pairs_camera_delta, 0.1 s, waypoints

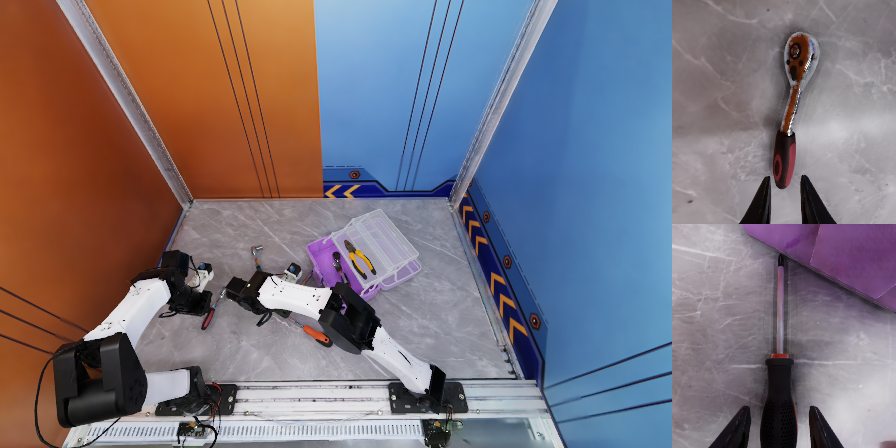R -150 237 898, 24 19 95, 86 42 -29, 42. L -403 257 854, 4 52 86, 99 9 -10, 21. Camera 883, 0 -65 -76

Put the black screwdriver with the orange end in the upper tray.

R: position x=+5 y=+4 z=+25 rotation rx=+0.0 ry=-0.3 rz=-0.1 grip=+1 | L: position x=+0 y=-1 z=+0 rotation rx=-0.1 ry=-0.5 rz=-0.4 grip=-1
